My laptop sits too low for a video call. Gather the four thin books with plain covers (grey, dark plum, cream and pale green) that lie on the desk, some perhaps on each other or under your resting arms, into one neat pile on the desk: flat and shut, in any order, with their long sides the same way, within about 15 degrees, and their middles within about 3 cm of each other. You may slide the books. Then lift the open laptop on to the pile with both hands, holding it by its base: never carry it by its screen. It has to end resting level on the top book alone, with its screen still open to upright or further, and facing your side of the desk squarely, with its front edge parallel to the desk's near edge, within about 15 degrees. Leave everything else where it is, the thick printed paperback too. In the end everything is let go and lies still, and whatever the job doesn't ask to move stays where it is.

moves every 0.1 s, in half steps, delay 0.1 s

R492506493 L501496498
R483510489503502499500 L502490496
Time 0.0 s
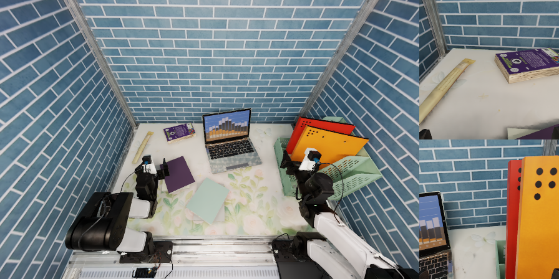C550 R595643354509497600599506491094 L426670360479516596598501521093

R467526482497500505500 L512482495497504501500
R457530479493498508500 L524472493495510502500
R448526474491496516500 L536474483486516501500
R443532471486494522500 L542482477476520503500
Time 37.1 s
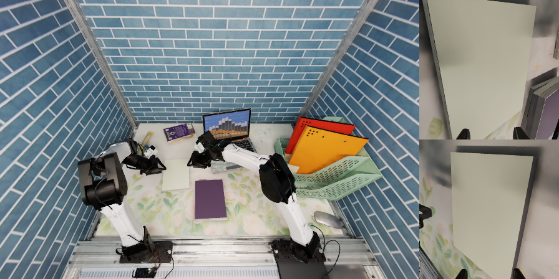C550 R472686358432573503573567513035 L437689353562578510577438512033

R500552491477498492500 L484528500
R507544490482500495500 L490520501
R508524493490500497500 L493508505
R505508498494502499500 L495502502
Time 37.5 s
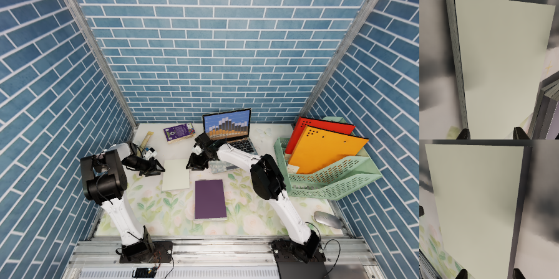C550 R470693357434575495575566508035 L435693353563578508577437512033

R505508498494502499500 L493500501
R505508498494502499500 L494500499
R505508498 L495500497
R505508498 L495500497
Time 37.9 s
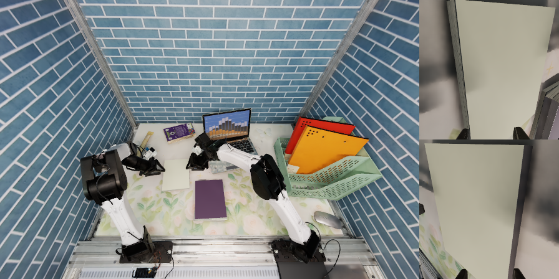C550 R470693357434575495575566507035 L435694354562578509577437511033

R505508498 L496498498
R504508497
R504508497
R503506499
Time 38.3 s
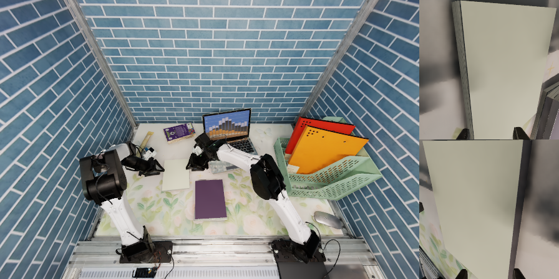C550 R470694356434575493575566506035 L434694354562578509577437511033

hold
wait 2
R501512503 L500506500497500496500
R503522504501502498500 L500514500
R503532504 L499522502
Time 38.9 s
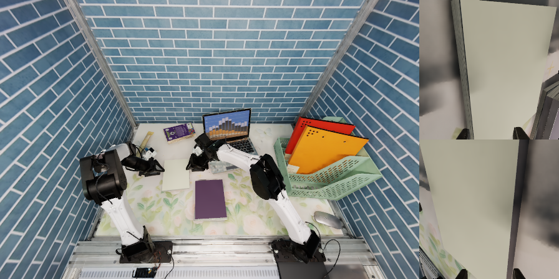C550 R470695356435575493575566505035 L434694353563577508576436512033

R501536503503504499500 L498524504499502497500
R500534504 L499524506
R499530506 L499524506
R495522509 L498518508
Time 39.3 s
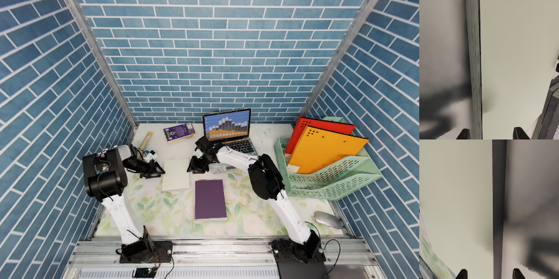C550 R471700355435576492576565504035 L435699352565576505575435513033

R497518510 L498514508506500501500
R502524505504502497500 L496516507
R508532502501502494500 L494518506503500504500
R504534497499502493500 L501518503
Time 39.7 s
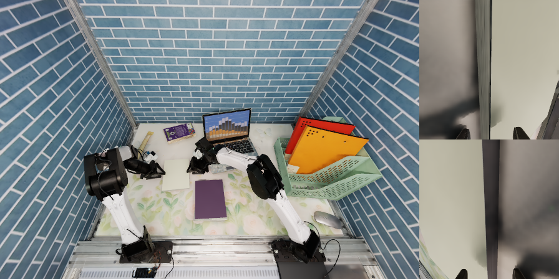C550 R471702356435576493576565504035 L435701352565576506575435513033

R500536496500502491500 L507514504
R496542491499502490500 L515514501
R492546489498502487500 L520516502499502506500
R490550485498502487500 L521516500498502508500
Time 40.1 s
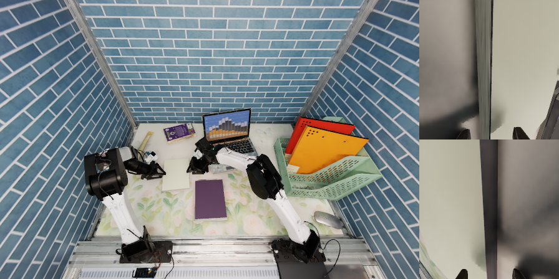C550 R470702356435575493575566503034 L435701352567574507573433513032

R489552478496500486500 L524514502500504509500
R485550474498498487500 L525512500500504509500
R481548472497496489500 L523512499498504508500
R476536469498494495500 L526506498498504504500
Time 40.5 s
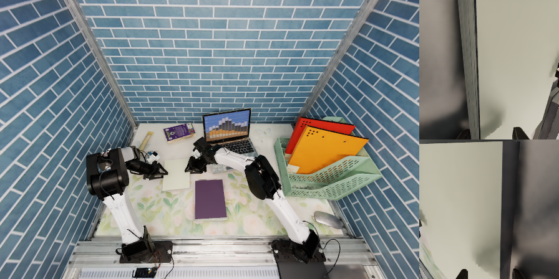C550 R467702357434575493575567503034 L438701353567574507572432513032

R468524467501492498500 L533500498498504499500
R470526468502492501500 L533502498
R470526468500494500500 L533502498
R470526468503494499500 L533502498
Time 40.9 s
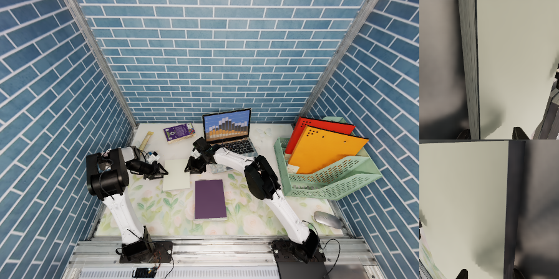C550 R467702357434575493575566503034 L438701353567574507572432514032

R470526468503494499500 L533502498498506499500
R470526468503492499500 L533502498498506499500
R470526468503492499500 L533502498498506499500
R470526468503492499500 L533502498498506499500
R470526468500494500500 L533502498498506499500
R447466471512490516500 L541474509510506499500
R427408476521486532500 L549448518520506497500
R428388474520486534500 L551434514517506493500
R426366473522484535500 L552422513513506489500
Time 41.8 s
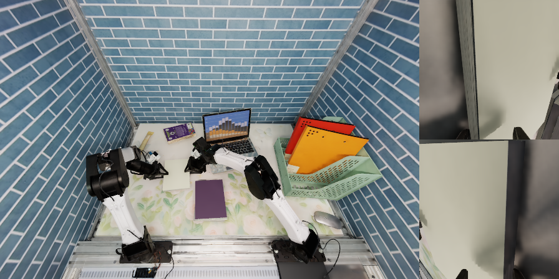C550 R467702357434575493575566503034 L438701353565576508575435512032

R429348471520484534500 L551410514511504483500
R430328469520484534500 L549402515510504482500
R430314469522484535500 L549394515510504482500
R429304471523484537500 L544390515511502483500
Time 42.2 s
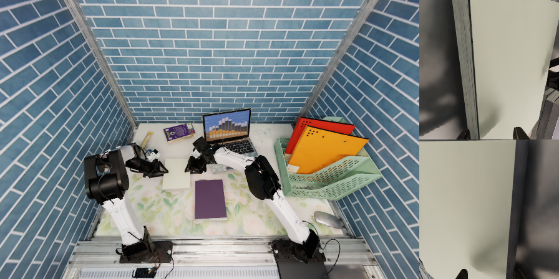C550 R468700356435576493576565502034 L439695353564576508576435510033

R430306469523484537500 L546392511511502483500
R432314465521482537500 L546398507510502482500
R432326465521482537500 L546410507510502482500
R432336465519482536500 L547420505507502483500
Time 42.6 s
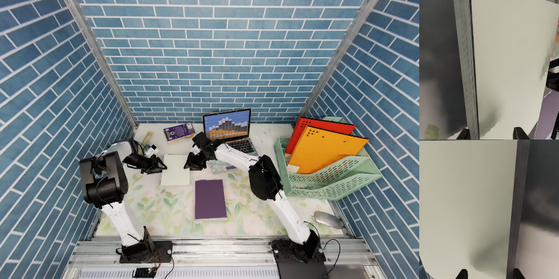C550 R467692357435576494576565502034 L439687354564576510576436510033

R432348465521482537500 L546432507507502483500
R431354467521482537500 L545438509510502482500
R431360467521482537500 L547444510510502482500
R431362467521482537500 L547444510510502482500
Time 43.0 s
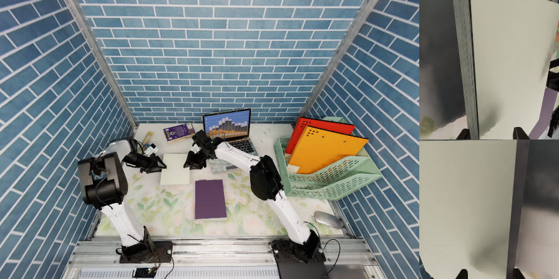C550 R468689356435576493576565502034 L439685353564576509576435510033

R432362470523482537500 L546444511511502483500
R429364471523482537500 L546444511511502483500
R431364472523482537500 L546444511511502483500
R429364471523482537500 L545444513511502483500
R430364478530484541500 L552456501507504483500
R431364485536486542500 L558466490503504481500
R441360479536488542500 L567460482502504480500
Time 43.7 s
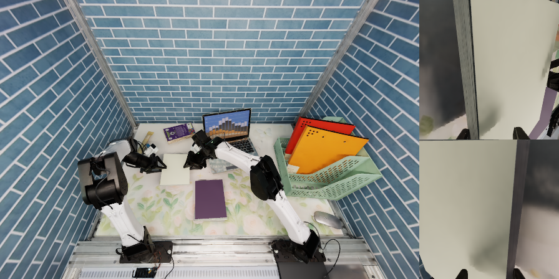C550 R468689356435576494576565502034 L440685353564576508576435511033

R449354477534490541500 L573454478502504480500
R460346469533492543500 L582440479508506481500
R470340468533494543500 L589430478512506482500
R480346462532494545500 L598434476516508479500
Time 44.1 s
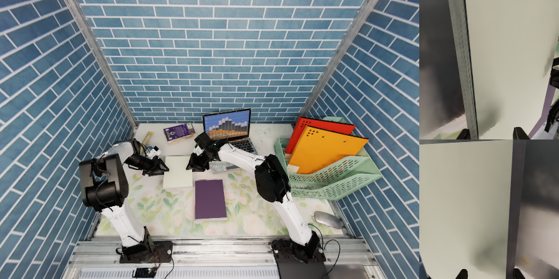C550 R472689353436577495577564502034 L443685349565576505575435511033

R487354461532496545500 L602442476517508477500
R494366460532496545500 L609450471515510476500
R500374463532498545500 L612452465514510474500
R507378463532500545500 L619450462513510473500
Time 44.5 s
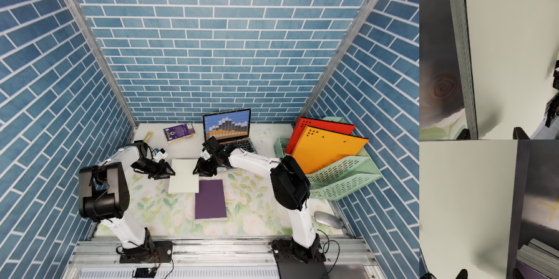C550 R482685344436577499577564500034 L454683342565576503576435506033

R512380466532500545500 L621448457514510471500
R518384462532500545500 L628448453514510471500
R523388462532500545500 L630448450513512473500
R522392464533502543500 L626450453513510475500
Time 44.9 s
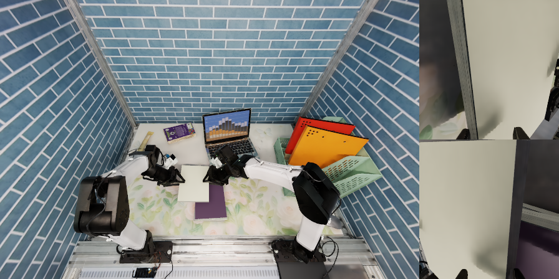C550 R496685333436577502577564496034 L467683332565576500576435501033

R520394468535502544500 L620452456515510476500
R510398478536500542500 L609454464514508478500
R502402488534500541500 L601456473514506478500
R482412504534498541500 L581470489513504480500
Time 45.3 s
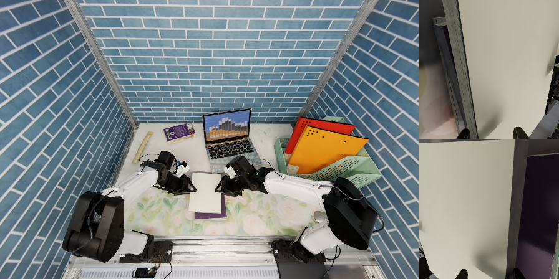C550 R510684322436576505576565493034 L481682322566575497575434497033

R467422514534496541500 L566482500513504480500
R452428526534494541500 L552484510513502480500
R444428531533494541500 L546482516516504479500
R442420535534492539500 L541474520516504479500
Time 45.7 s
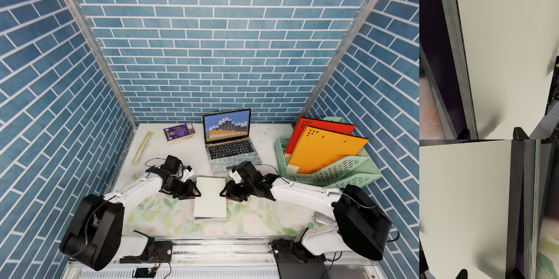C550 R514687318435576506576565492035 L485685318565575496576434498033

R441416534532492538500 L541470520518506480500
R440414531532492538500 L541466520518508480500
R441416529529490539500 L541466518516508479500
R439416528529490539500 L542466516516508479500
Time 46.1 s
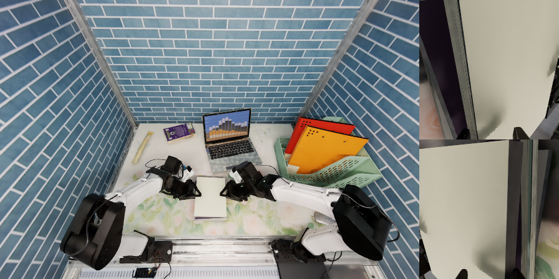C550 R514687319435576508575565492035 L485686319565576497576434499033

R440416527529490539500 L542464516516508479500
R440416527529490539500 L540464515516508479500
R440416527529490539500 L540464515516510479500
R442434519519478533500 L536468522520498484500
R444450511510466528500 L532472529526488489500
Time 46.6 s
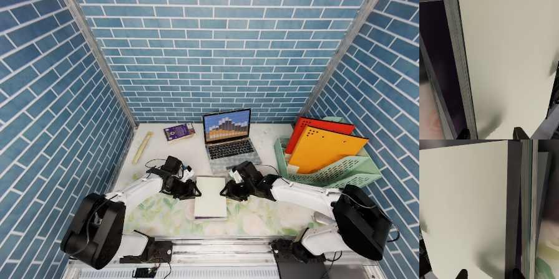C550 R514687319435576508575565492035 L485686319565576497576435500033

R440450513512466529500 L529474530526488489500
R440444515517468532500 L530468532528490486500
R442438514522476535500 L534466539527496483500
R443440512522480535500 L534468537526500482500
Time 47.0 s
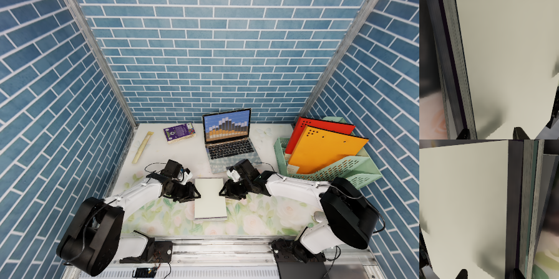C550 R513690320435576501576565496035 L484689318563578502578437505033

R448446512521484532500 L535470535523502483500
R451452510519484531500 L536472531520504484500
R452450508518484530500 L534470530520504484500
R452450508518486530500 L535470528520506484500
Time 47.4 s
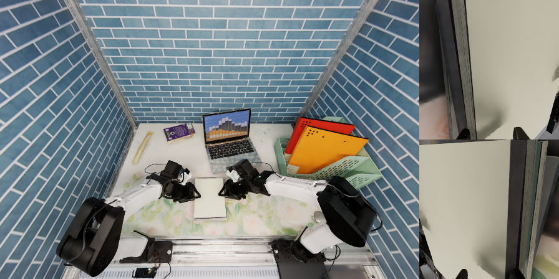C550 R513691320435576500576565497035 L484690319562578503578438506033

R452448508518486530500 L535470528520506484500
R452448508518486530500 L535470528520506484500
R452448508518486530500 L535470528520506484500
R452448508518486530500 L535470528520506484500
R452448508518486530500 L535470528520506484500
R452448508518486530500 L535470528520506484500
R468470505515488522500 L530476525517504482500
R483492502513490514500 L523480521512502482500
R498500499510492510500 L509486516509500487500
R514504496508494502500 L496490511508498493500
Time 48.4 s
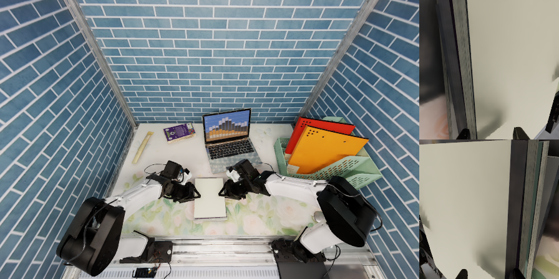C550 R513691320434575500575566498035 L484690319563577503577437506033

R526500494506496501500 L485486510510500494500
R537494491507496499500 L476482510509500496500
R534476496508496502500 L479466518514502496500
R520450504512494507500 L487450520515502497500
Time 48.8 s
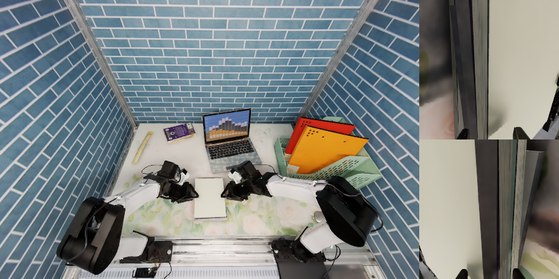C550 R516693320434575499575566498035 L481691319565576503576435508033

R508440515514494508500 L498432529520504497500
R504440525515494506500 L505420537522506498500
R523450563520494504500 L508424564528514504500
R544460595525494500500 L510434585531522510500
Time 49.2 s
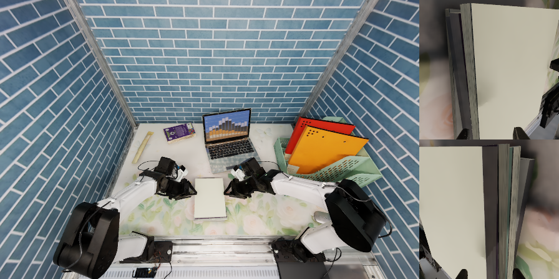C550 R519689321434575500575566499035 L480685320565576504576435506033

R564470621529494497500 L512450607536530513507
R571480625528490495500 L511466613540534515507
R571484621529486493512 L509476612543538517515
R569482620532486492512 L511480613546538516512
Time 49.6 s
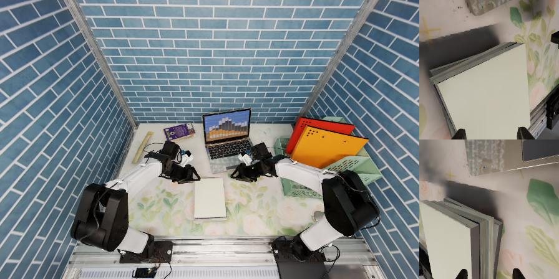C550 R528685341434575510575566503035 L483677335564577505577437488039

R569484620533484490518 L512484616549542515520
R570486622533486490511 L512490616549544515514
R571490625533486486517 L512498616550546516521
R573494626534488484511 L513502614552548517514
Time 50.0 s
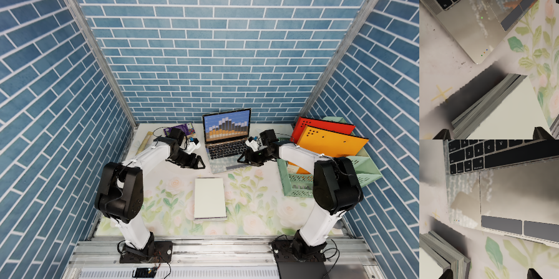C550 R540684364437575519578562512057 L487676352561579506575445463064

R573496626536488481514 L513510614556554519518
R574500627537488479509 L515516615557558520511
R571504621538490475506 L514530608561564522508
R565508615539490471500 L513540598563568523500
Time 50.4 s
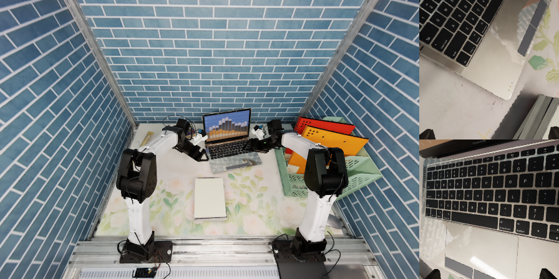C550 R554685389442575531581553524076 L490680371558581509562463431088

R550514589536492472500 L510546578558566523500
R539518574534492471500 L508548566557562522500
R526522548527494476500 L505546546548550517500
R519524540525494479500 L505544537541540513500
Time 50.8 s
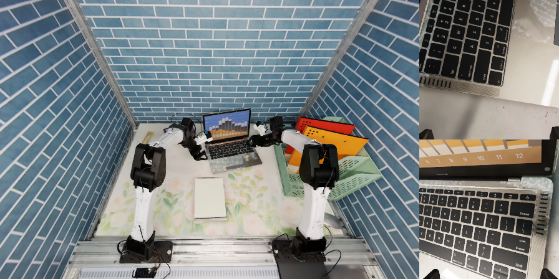C550 R561689401449577539586540532077 L491690381555583510540484410090

R513516530519496485500 L508530532532526508500
R508512523516498491500 L508524527524514506500
R507508513511498492500 L507514520518508505500
R505508507508498493500 L508508518514504503500
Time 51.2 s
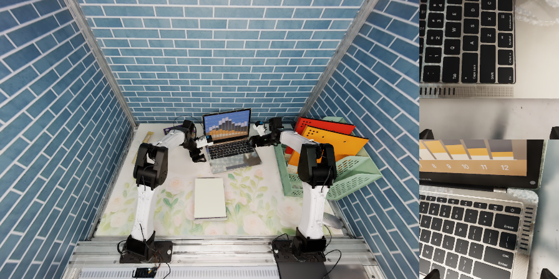C550 R563692405452577543587534536077 L490695383554584511529494404090

R505504507506498494500 L509502516512502502500
R504504505506498494500 L509502516511502504500
R504504505506498494500 L508502515510502503500
R504502505506500494500 L508500515510502503500
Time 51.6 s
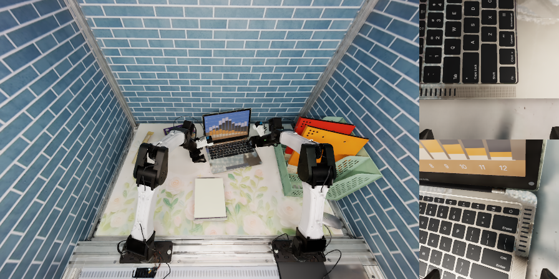C550 R563693405453576544587533537077 L490696383554584512527497404090

R503502504 L508500514508500502500
L506498510506500501500
L502498508
R500496500 L500498504
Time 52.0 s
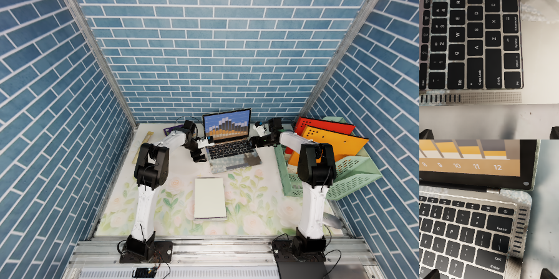C550 R564693406454577545588530537077 L492696385553584515526500403090

R500496500
R498494499
R500492500
R500492500
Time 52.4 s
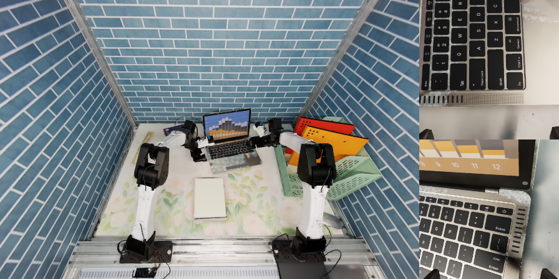C550 R564694406455577545588530537077 L492696385553584515526501404090

R500492500
R498492499
R500494500
R500494500
R500494500
R498494499
R500494500
R500494500
R500494500
R498494499
R497494501
R499498506502498501500 L501506503
R499502511504498502500 L502512508502500501500
R499512511 L501522510
R496520511 L500526512
R494528511 L500524512
R496536507 L500520512
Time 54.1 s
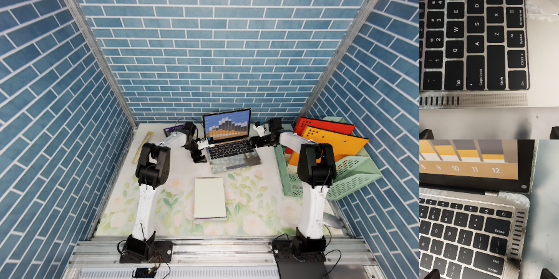C550 R564693406455576546588530537077 L492699385552584514526500404090

R496544503 L501518507
R496548500 L500520504
R497558494492498502500 L496526498499498502500
R498568487487500502500 L493534492496498503500
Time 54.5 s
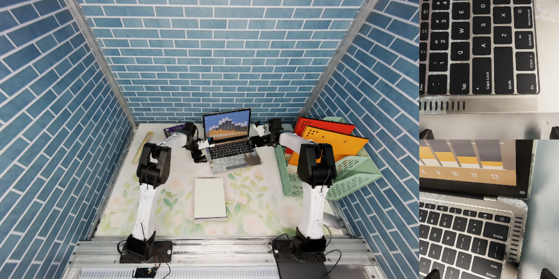C550 R564693407455575548588529538077 L492700387553583516526502404090

R490582472478500502500 L494542485493498505500
R484592459472498501500 L497544485491498509500
R477586455471498503500 L507538488493500508500
R469578453473498504500 L513540489493500508500
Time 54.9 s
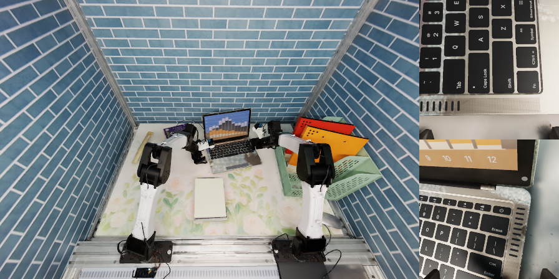C550 R564697406455576546588530537077 L492703386553584515527501404090

R460568456475498504500 L520540488492500507500
R457560458477498504500 L525542484490500506500
R454554459478494506500 L526534485491502504500
R451546460480494507500 L530526487493502501500
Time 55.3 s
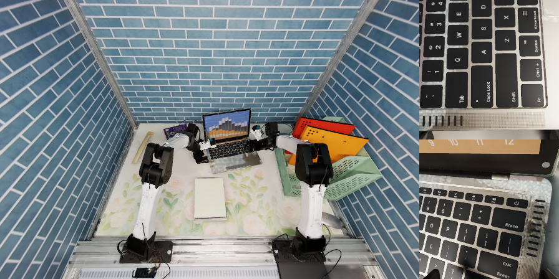C550 R561700404454578543588531537077 L494703387552584516526502404090

R441542454480488512500 L544518490498504495500
R427538451480484516500 L556508494501508489500
R403532440479478523500 L576494498508512481500
R378524427475470530500 L597478503513516475500
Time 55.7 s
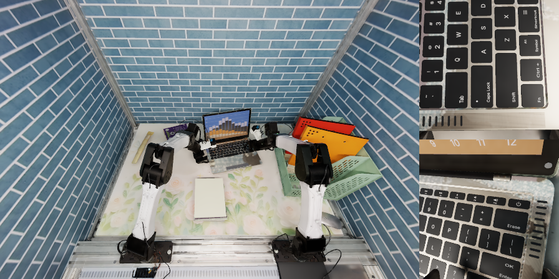C550 R561700404454578543588531537077 L494703387551585516526502404090

R352508420477462538500 L621452507522522464500
R325492412478454545500 L645426513529528454500
R328494411478454545500 L644428512528526456500
R329494412476454544500 L641428513528526456500
R331494413476454544500 L641428513528526456500
R331494413476454544500 L641428513528526456500
R331494413476454544500 L641428513528526456500
R331494413476454544500 L641428513528526456500
R331494413476454544500 L641428513528526456500
R331494413476454544500 L641428513528526456500
R324472418486454542500 L643410510530536448500
R318450424494454540500 L646390509533546440500
R321452423494454540500 L644390508532546442500
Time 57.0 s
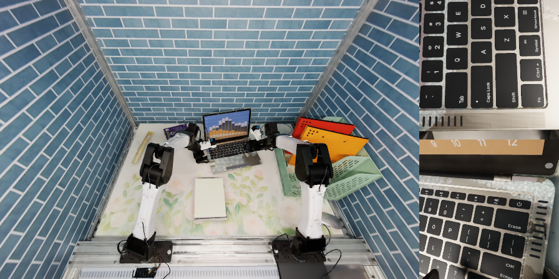C550 R560700403454577544588531537078 L494703387551585515526502403090

R321452423493454542500 L644392508532544442500
R321452427492452544500 L647392507533542440500
R320452429492450544500 L647392507533542440500
R322452430492450544500 L647392507533540440500
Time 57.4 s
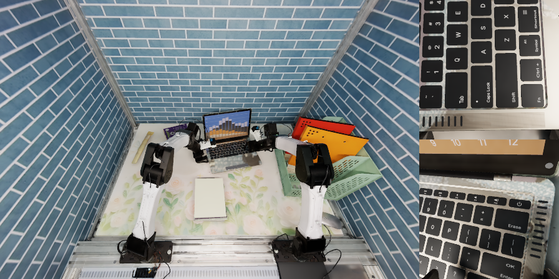C550 R560700403456578545589530535078 L494703387551585514524501403090

R322452430492450544500 L647392507533540440500
R322452430492450544500 L647392507533540440500
R322452430492450544500 L647392507533540440500
R322452430492450544500 L647392507533540440500
R322452430492450544500 L647392507533540440500
R331458426489452544500 L639382521540534440500
R339464424489452544500 L629372536549526440500
R336444429493452546500 L630350532547528439500
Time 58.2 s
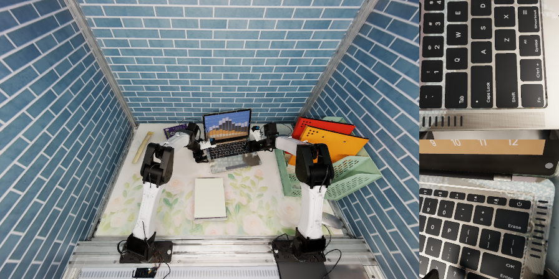C550 R560700403456578545589530535078 L494703387551585514524501403090

R332426436496450545500 L634326530548530437500
R333408439496450545500 L633308532549530440500
R332390440497450546500 L635290532549530440500
R332376440497450546500 L633274532549530440500
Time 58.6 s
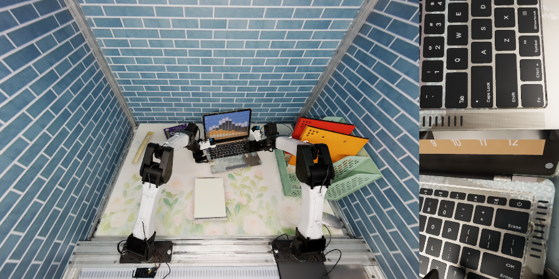C550 R560699402456578545589530535078 L494703387552584514524501403090

R332368440497450546500 L632262529549530440500
R332368440497450546500 L633256527549530440500
R332374436497450546500 L631252523549530440500
R333384434496450545500 L631256519549530440500
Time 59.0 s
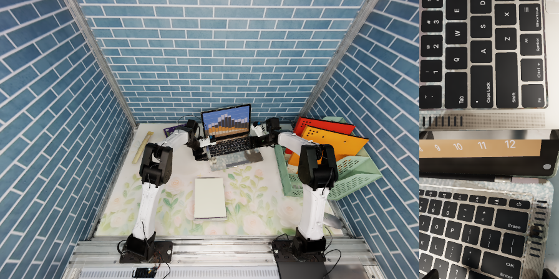C550 R560689403456577546589529535078 L494697388552584514524501403090

R333392430494450545500 L631260514549530440500
R333404430494450545500 L629272514549530440500
R333412430494450545500 L629282514549530440500
R333424430494450545500 L629294514548530442500
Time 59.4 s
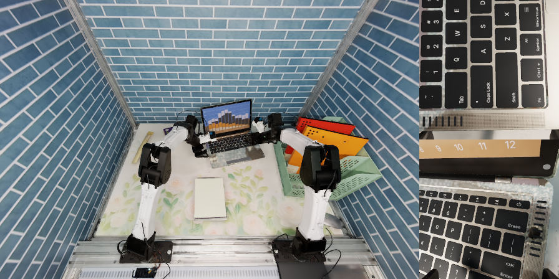C550 R560683404456577547589529536078 L494690388552584514525501403090

R334430432494450545500 L630302516549530440500
R333430434494450545500 L632306517549530440500
R335430435496450545500 L631308519549530440500
R334430437496450545500 L631308519549528440500
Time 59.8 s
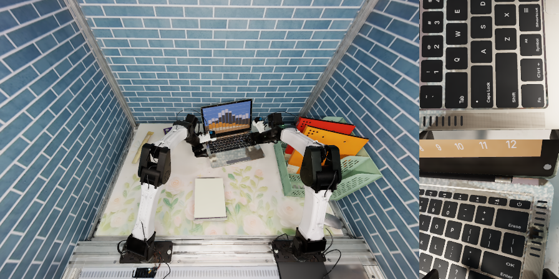C550 R560682403456577546589529535078 L494689388552584514524501403090

R334430437496450545500 L631308519549528440500
R334430437496450545500 L631310519549528440500
R334430437496450545500 L631310519549528440500
R334430437496450545500 L631310519549528440500
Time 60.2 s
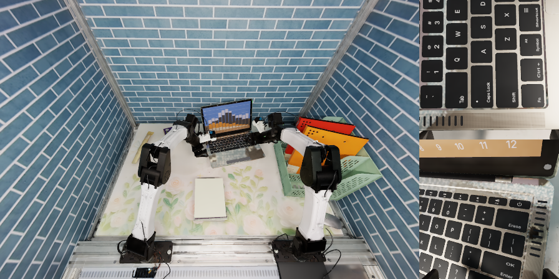C550 R560682403456577546589529535078 L494689388552584513524500403090

R334432437497450546500 L631308519549528440500
R326438430498448545500 L634302509553534436500
R318446421501444544500 L638296498557540433500
R315438413504446543500 L628292490557540433500
